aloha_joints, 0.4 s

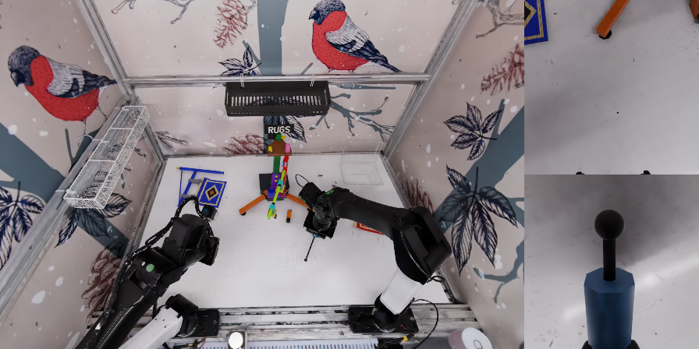R joints 34 100 68 -55 3 60, 272 -134 65, 8 0 -100, -45 -89 -4, 16. L joints -31 39 48 -59 -5 -6, 186 214 212, 61 -24 -75, -37 -93 -1, 27. Camera -126 65 876, 65 -1 -76, -2 -100 -1
[-0.534, 0.675, 0.839, -1.022, -0.096, -0.107, 0.30, 0.591, 1.743, 1.181, -0.951, 0.053, 1.049, 0.18]

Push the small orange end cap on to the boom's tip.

[-1.028, 0.749, 0.783, -0.956, -0.520, -0.588, 0.30, 0.550, 1.527, 1.079, -0.964, 0.127, 0.868, 0.00]
